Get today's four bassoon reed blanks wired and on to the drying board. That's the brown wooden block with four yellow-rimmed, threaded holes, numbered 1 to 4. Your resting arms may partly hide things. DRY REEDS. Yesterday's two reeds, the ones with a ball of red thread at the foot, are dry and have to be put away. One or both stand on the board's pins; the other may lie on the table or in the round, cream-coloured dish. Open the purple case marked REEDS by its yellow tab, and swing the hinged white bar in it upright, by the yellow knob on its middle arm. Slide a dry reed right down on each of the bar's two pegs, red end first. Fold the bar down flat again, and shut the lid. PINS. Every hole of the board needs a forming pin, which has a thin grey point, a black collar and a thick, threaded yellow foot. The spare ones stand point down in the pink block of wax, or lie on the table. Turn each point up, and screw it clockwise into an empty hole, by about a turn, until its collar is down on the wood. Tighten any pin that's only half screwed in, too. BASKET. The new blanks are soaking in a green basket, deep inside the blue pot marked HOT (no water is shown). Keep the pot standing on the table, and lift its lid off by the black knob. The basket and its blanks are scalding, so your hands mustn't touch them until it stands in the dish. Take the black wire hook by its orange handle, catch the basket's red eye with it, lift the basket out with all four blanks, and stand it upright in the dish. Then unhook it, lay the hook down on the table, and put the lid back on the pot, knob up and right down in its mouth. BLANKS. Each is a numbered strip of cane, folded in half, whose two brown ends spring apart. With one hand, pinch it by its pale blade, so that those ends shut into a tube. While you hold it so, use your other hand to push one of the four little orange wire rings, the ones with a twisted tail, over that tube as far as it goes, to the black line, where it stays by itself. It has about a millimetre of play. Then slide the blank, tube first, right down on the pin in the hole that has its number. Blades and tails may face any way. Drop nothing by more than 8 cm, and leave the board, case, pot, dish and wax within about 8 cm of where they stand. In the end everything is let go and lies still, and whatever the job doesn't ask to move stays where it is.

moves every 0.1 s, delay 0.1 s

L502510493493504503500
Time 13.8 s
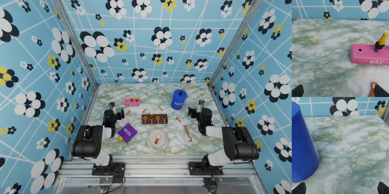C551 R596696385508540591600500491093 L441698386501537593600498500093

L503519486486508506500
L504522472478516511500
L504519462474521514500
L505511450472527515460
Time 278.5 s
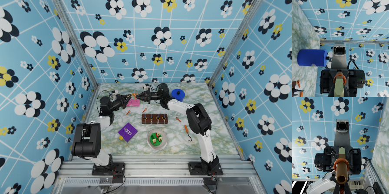C551 R482660384400499494499600498007 L474660389577502564500400503008

R498499496501499501513 L494538507479492510492
R507501504 L486545510475487516492
R514502511500502500500 L481546506472486524492
R518502512 L479547500472487530492
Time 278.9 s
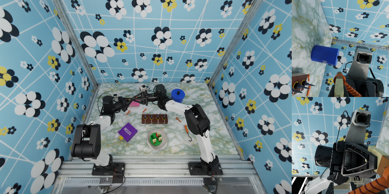C551 R478659380401499490499600499021 L475671389574521563508403522008

R522503511 L480544485472492536492
R525505508500501499500 L481542473473497540492
R533507512505505497500 L483530461476505545492
R540507517509509495500 L485519454480512548492
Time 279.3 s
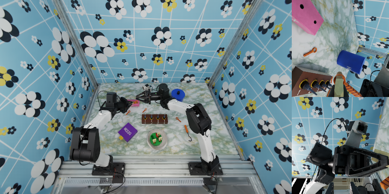C551 R483661384400500492500600498021 L474680385561556557535417543008

R548507519519516489500 L489503452487521549492
R552503518528520484500 L491492452491527549492
R557507513536521476500 L498481460498532547492
R561515510540521469500 L504474468503535545492
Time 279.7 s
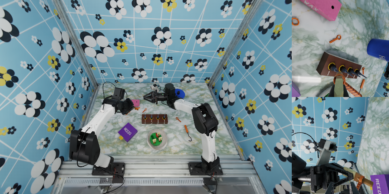C551 R497667389401511506512599511021 L478677373543581540575443534008

R570533502538517460500 L518476482509535541492
R576546496535514454500 L529481494512533539492
R582555487530508450500 L540499506511527535492
R586558479525504447500 L546512515511520532492
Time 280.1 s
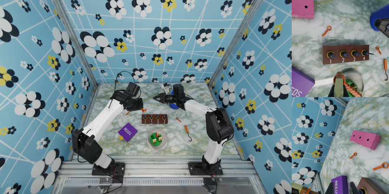C551 R517675390413537531548579539021 L492665367531588537595469492008

R587558471518499447500 L540528518508511526492
R587557465513495447500 L531538518506504522492
R586554459507492450500 L514535516504498516492
R585552453502490451500 L504527517504496511492
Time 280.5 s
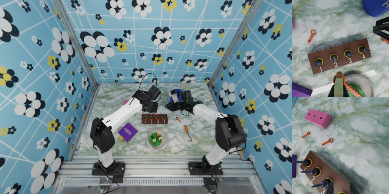C551 R541691383439567541577539550021 L510675367519592535595491471008

R577545452498490457500 L496515516505495506492
R569538453495490463500 L492511514504495505492
R551526463495492473500 L490511511503495505492
R537518471496494482500 L489510508502495506492
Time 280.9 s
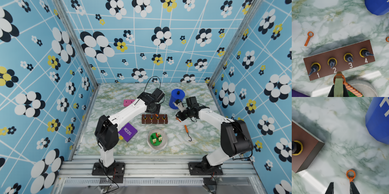C551 R562705371466587536582508557021 L513680369517592536595494470008

R522508480497496489500 L489509508502495506492
R514503486498498494500 L489507508502495506492
R509499490499500496500 L489507508502495505492
R508499490 L489507508501495505492
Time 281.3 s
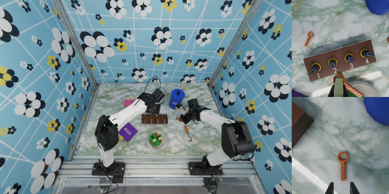C551 R568708367474591533579501561021 L512680369516592537595495471008

R507499490 L489507508501495505492
R507499490 L491506507501496505492
R506499492 L493505505501497504492
R504500495 L495503503500498503492
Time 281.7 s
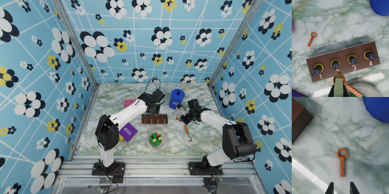C551 R569707366475591533580500561021 L511681370513591538596498473008

R502502496 L496500501
R501502498 L498499500
hold
L500498501
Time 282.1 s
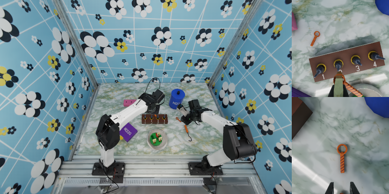C551 R570708365476592532580500560021 L510682370510592538597500474008

L501498501
L501498502
L501498502
hold
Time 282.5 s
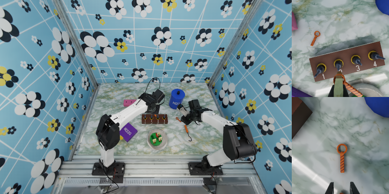C551 R570708365476592532580500560021 L510682370510592538597500474008

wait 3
L501502500
L500503501
L500505501
L500506501
L501508500
L501510499
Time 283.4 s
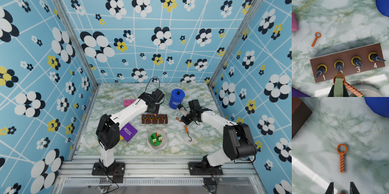C551 R570708365476592532580500560021 L510682371510592539597500475008

L500511499
L500511498
L500510498
L500511498
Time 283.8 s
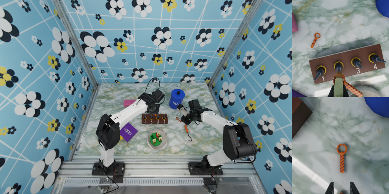C551 R570708365476592532580500560021 L510683371510591539597500475008

L500511498
L500511498
L500511498
L499511498
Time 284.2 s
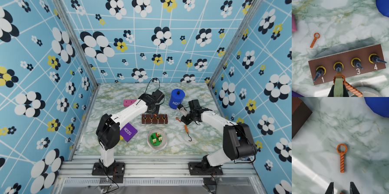C551 R570708365476592532580500560021 L510684371511591539597500475008

L499511497
L499512497
L499512497
L499512498
